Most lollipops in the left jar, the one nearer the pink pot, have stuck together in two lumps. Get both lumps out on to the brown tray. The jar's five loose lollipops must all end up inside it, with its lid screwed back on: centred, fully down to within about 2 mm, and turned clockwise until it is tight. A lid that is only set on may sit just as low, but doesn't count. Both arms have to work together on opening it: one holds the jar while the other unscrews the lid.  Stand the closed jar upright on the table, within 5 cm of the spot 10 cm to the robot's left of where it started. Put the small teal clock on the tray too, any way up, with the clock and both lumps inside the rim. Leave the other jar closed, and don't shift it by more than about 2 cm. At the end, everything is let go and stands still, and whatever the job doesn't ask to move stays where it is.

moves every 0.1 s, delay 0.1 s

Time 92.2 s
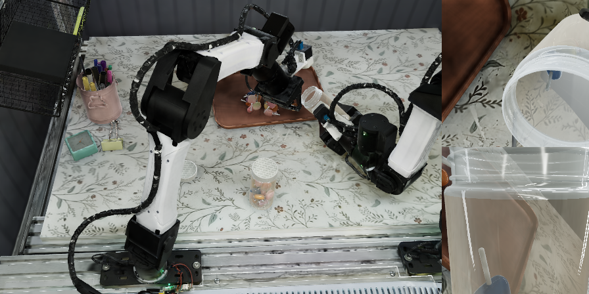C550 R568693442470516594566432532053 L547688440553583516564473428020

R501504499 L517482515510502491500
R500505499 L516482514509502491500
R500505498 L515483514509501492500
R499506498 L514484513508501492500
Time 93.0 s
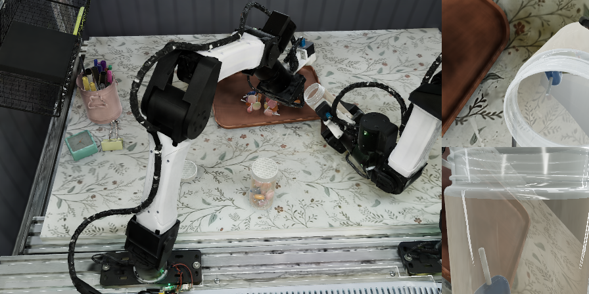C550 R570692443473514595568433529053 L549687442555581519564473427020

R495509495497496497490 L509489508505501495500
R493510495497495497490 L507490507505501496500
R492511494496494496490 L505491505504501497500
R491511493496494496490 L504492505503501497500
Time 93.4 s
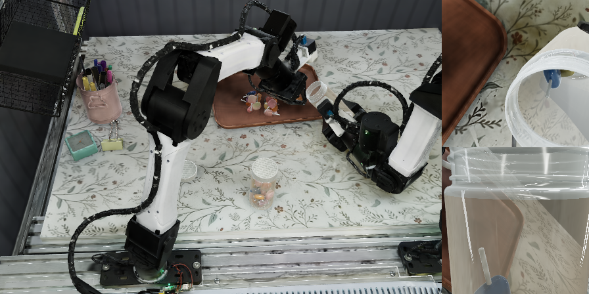C550 R571691443475513596570433527053 L550686443557579520563474427020

R491512493496494496490 L504493504503501497500
R491512493496494496490 L504493504503501498500
R491512493496494496490 L504493504503501498500
R490512493496494496490 L503493503503501498500
R490512493496494495490 L497494501503501498500
R490512493496493495490 L491495498503501498500
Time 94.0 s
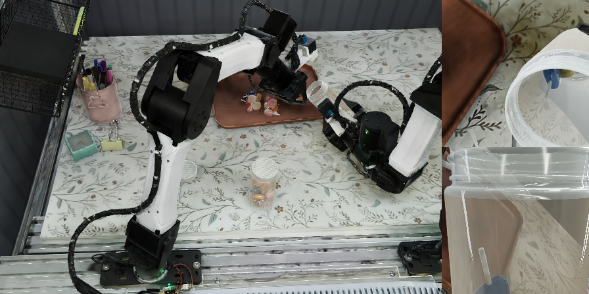C550 R571691443476513596570434526053 L550686443558579521562474426020

R490512493497493496490 L482497494502501498500
R490509493498493497490 L473494491
R492506494499495498490 L469490489503503500500
R497505496499498498490 L469489489503505502500
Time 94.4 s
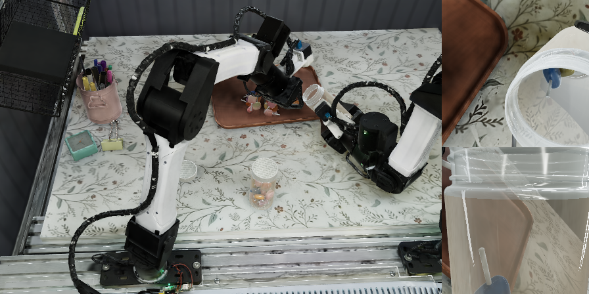C550 R569693442471515594567433531053 L548688442560577521561473425020

R503506499 L475485493505515505500
R507506501498503498490 L479483494506524508500
R510505503499505499490 L484483493506532511500
R511501504500506500490 L485491490505536515500
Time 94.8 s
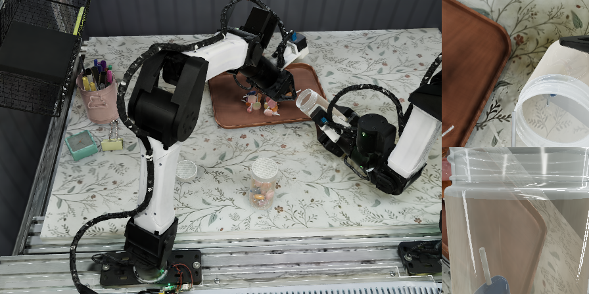C550 R566695440466519592562431537053 L545679444566572522548482414020

R508490507503506504490 L481517484500536521500
R506484508505505505490 L478533479496536526500
R504483507505504506490 L477534478496536527500
R502484506505503506490 L478529478497536526500
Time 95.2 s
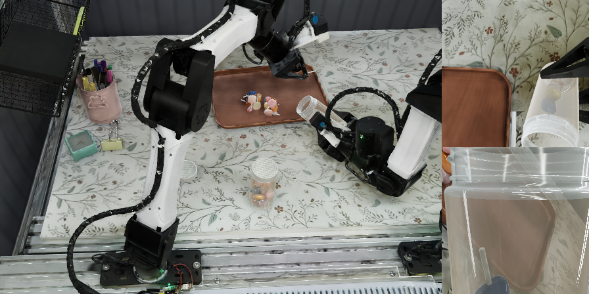C550 R567698440468522592561430538053 L551671449568572513514504401020

R502486505504503505490 L475526475495530524500
R501489504503502504490 L473527471492525523500
R500492503502501502490 L469530468488515522500
R499494502 L466531470485507520500
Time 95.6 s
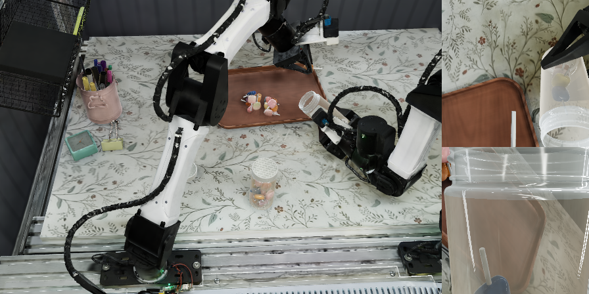C550 R568696441470519593564431534053 L553670450564576504484518403020

R499495501 L465532472484502519500
R499498500 L467529476485500518500
L468528478485499518500
L469528479485498517500
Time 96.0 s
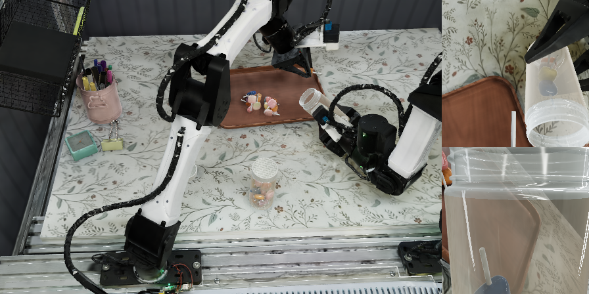C550 R568694441470517594565432533053 L552671448562578500477518404020

L471526480486497516500
L475520480487498514500
L479515481488498511500
L483511482489498508500
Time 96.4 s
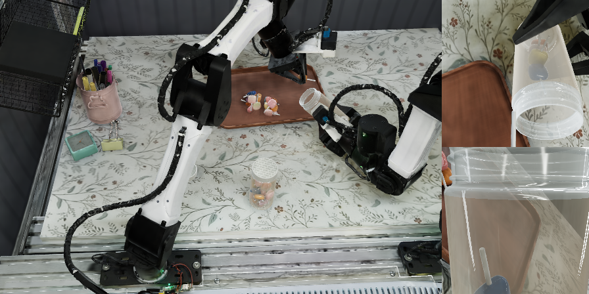C550 R568694441470517594565432533053 L549675447556583497477512404020

L487506485491499506500
L490504487492499504500
L493501490494499503500
L497500494497499501500
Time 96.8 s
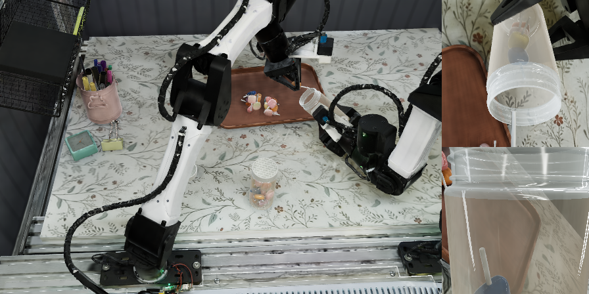C550 R568694441470517594565432533053 L546677444551586492477504403020

L499499497
hold
L501498500
L501497500
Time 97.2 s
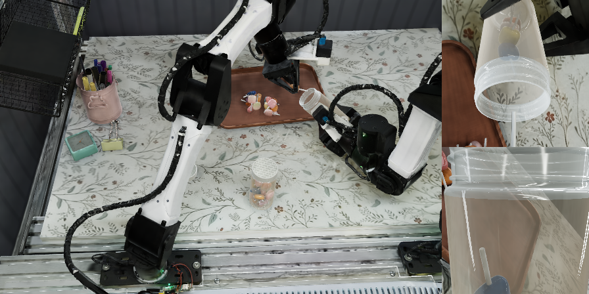C550 R568694441470517594565432533053 L545678443550586490477502403020

L501497500
L501497500
L501495501
L501495501
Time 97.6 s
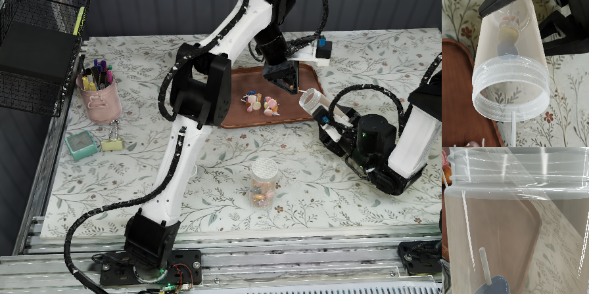C550 R568694441470517594565432533053 L545679442549586489477501403020

L501495500
L501495500
L501494499
L501494499
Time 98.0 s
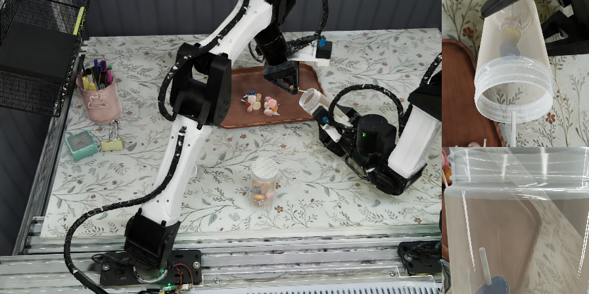C550 R568694441470517594565432533053 L545679443550586490478501403020

L501494499
L501496499
L501498500
L501500500
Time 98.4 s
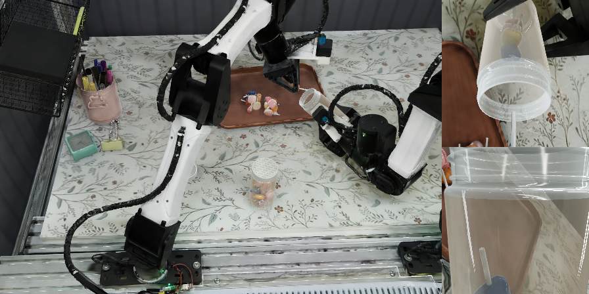C550 R568694441470517594565431533053 L545677443550586491478503403020

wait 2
L503503499
L505506499
L508510498
L509513498
L508511498
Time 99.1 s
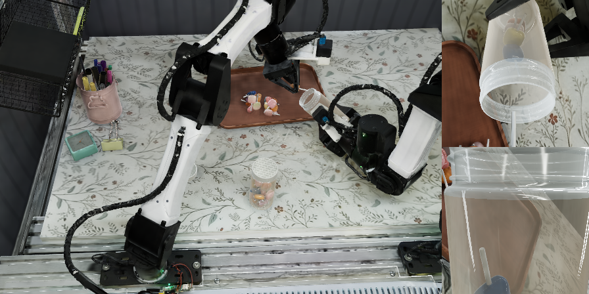C550 R568694441470517594565431533053 L546679443550586491478502402020

L510508497
L510508497
L509508497
L509507497
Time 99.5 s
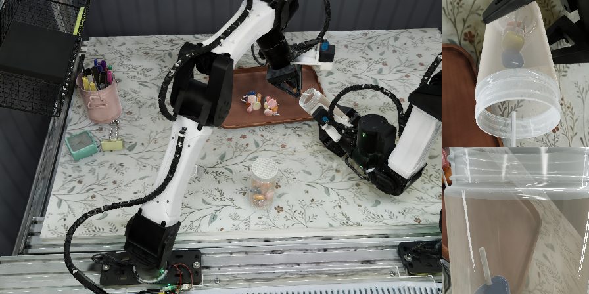C550 R568694441470517594565431533053 L548682443550586491479502402020

L509507497
L507507497
L506506498
L505505498
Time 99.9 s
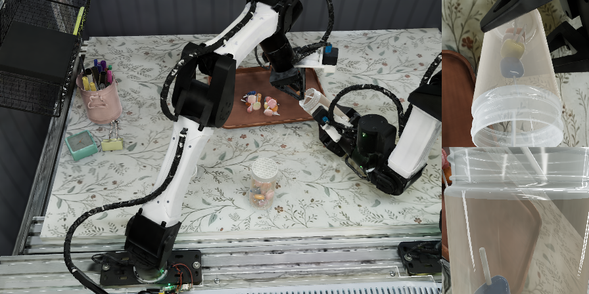C550 R568694441470517594565431533053 L550683442551586491478502402020

L503505498
L503504497
L502503497
L502503497
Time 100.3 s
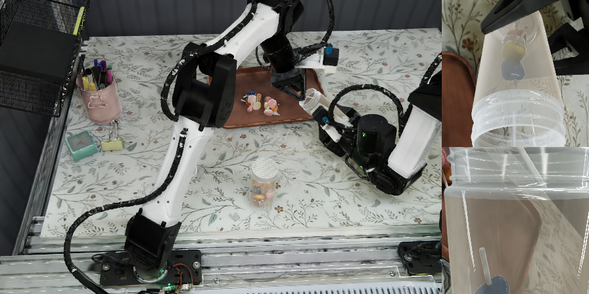C550 R568694441470517594565431533053 L550683442551586491479502402020

L502503497
L502502498
hold
hold
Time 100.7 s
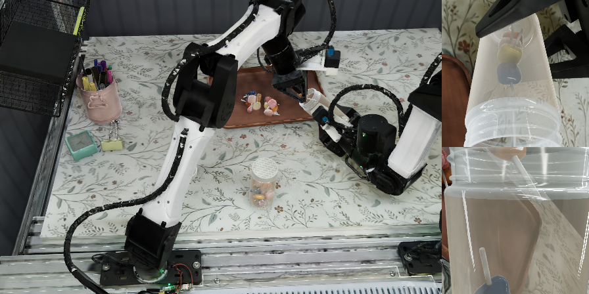C550 R568694441470517594565431533053 L551684441551586490478502402020

hold
hold
hold
hold
L499500500500500500514
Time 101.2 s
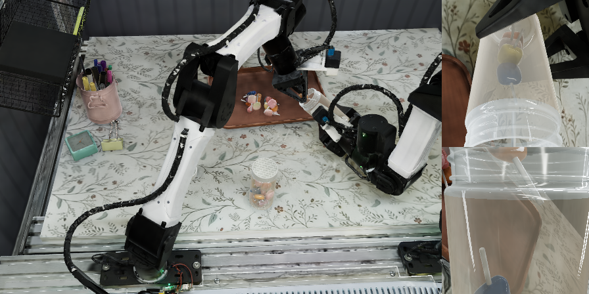C550 R568694441470517594565431533053 L551684441550586490478502402020

L499500500500501500505
hold
hold
L489490502
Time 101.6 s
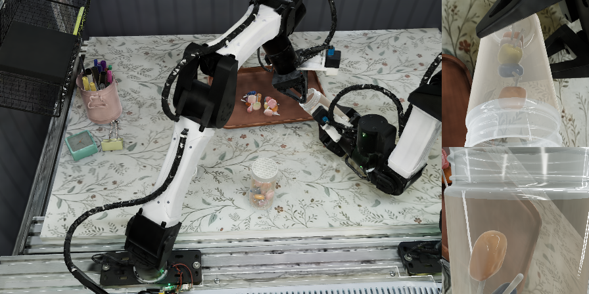C550 R568694441470517594565431533053 L551684441550586491478502402025

L478480503
L462477494500501500540
L446477488500500499540
L435489473499500499540
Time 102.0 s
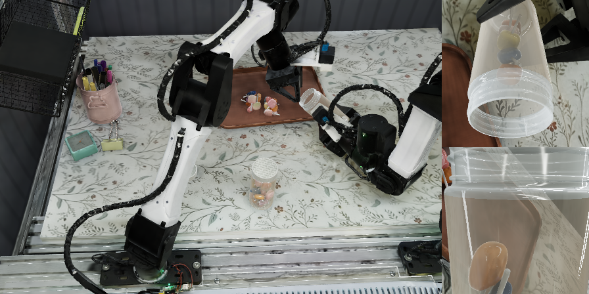C550 R568694441470517594565431533053 L544680441550586491478502402054

L435502466500502499528
R492498499497495504490 L439513464500503498519
R484496497495490507490 L442517467501503497505
R473493495491482512490 L448516473500497497500
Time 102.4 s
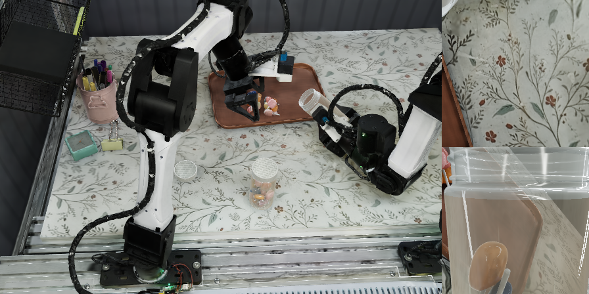C550 R567695441468518593564432535053 L521680429548587490480500402092

R466491493488477516490 L454514477499490498500
R460492491485473518490 L467510484496476500500
R456495487483471518490 L476508490492463502500
R454497485482469518490 L480507495489452504500
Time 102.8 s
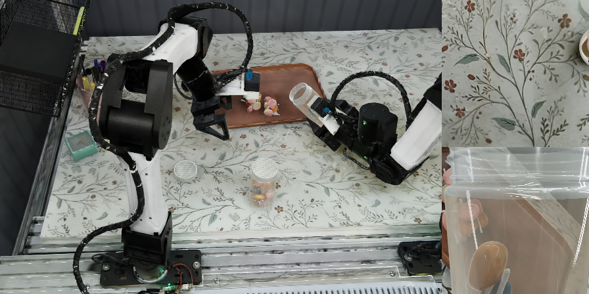C550 R559690441448519583565445553053 L505683420548587495495498400092

R455497483481469518490 L480508499486445506500
R453500483481469519490 L478509500484440508500
R450506481480468518490 L477510501483437508500
R446517479480468517490 L476511500483436509500
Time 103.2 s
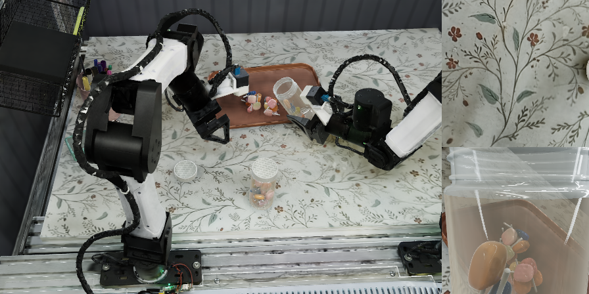C550 R545687440423516562554465576053 L500684418542590509543488411092

R444517478481468517490 L475512498483435509500
R444513478483470518490 L475511497483435509500
R444509476484470519490 L474511496483435509500
R456505477487476516490 L475511494483435510500
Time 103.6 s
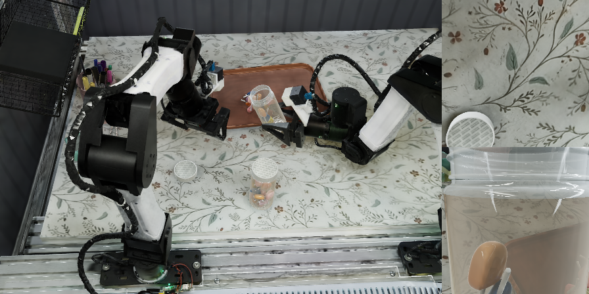C550 R529694439407511536534487593053 L493686417527595516587483454092

R469504481490481512490 L475512491483436510500
R484501485493488507490 L474512489482436510500
R492500489496493504490 L473512488482435511500
R496503491497496502490 L475517489483441510500
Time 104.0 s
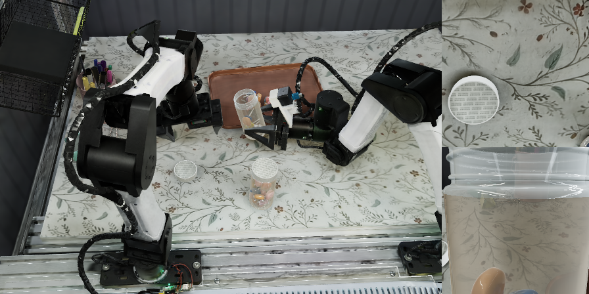C550 R519694436402502519519498598053 L487687416511599513598487514092

R497506493497497500490 L477522492484447510500
R497508493497497500490 L483524495488462508500
R498509494497498499490 L486526496491474507500
R498508495498498499490 L489521496494485505500
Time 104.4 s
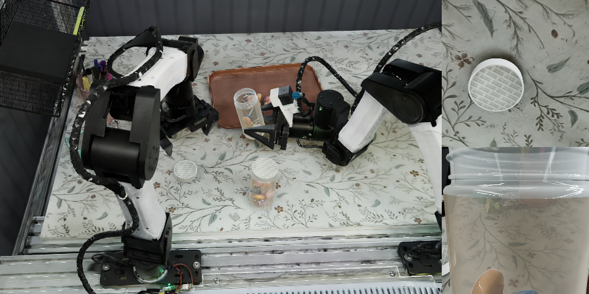C550 R518694435401500517517500599053 L482693414501600503581497559092

R499506497 L491516497495491504500
R500503499 L492511499496495504500
R500502500 L493510499496496504500
L492510499496497504500
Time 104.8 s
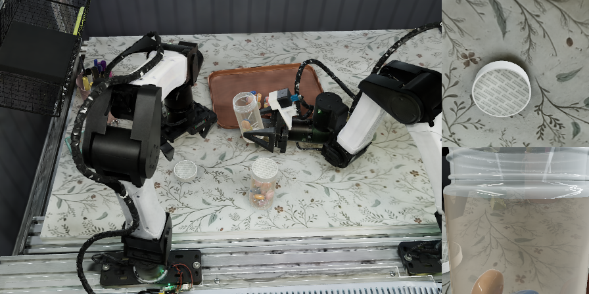C550 R518695434401501516516501599053 L482694414500600503577498564092

L493510498496498504500
L494508498496498503500
L496505498497499502500
L497502498
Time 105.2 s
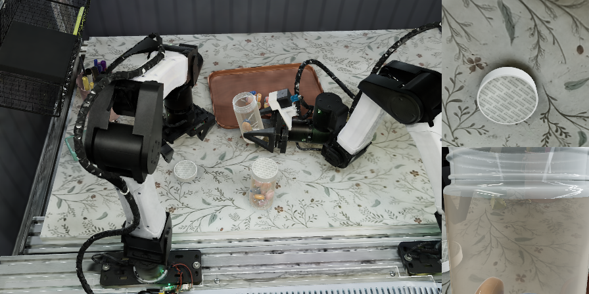C550 R518695434401501516516501599053 L480696414498600500576502565092

L498501499
L499500498
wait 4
L501516498499499500500
L502532499500497500500
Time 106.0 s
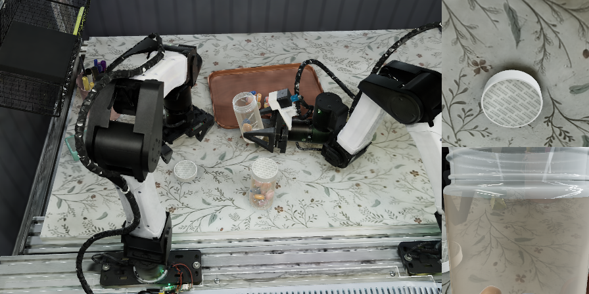C550 R518695434401501516516501599053 L480697413497600499575503566092

L502538500
L503534506503498500500
L504523512506499499500
L505517512506500499500
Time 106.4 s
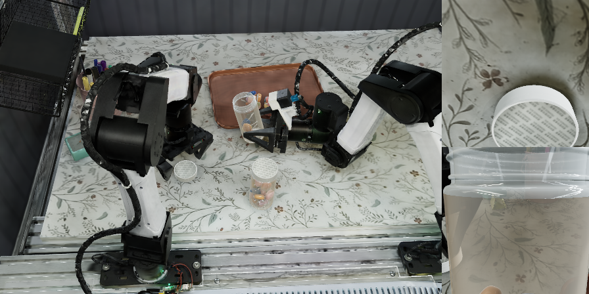C550 R518695434401501516516501599053 L479709410496600494574507567092

L504514510505500499500
L504512507504500499500
L503509506504500500500
L503507506504500500500
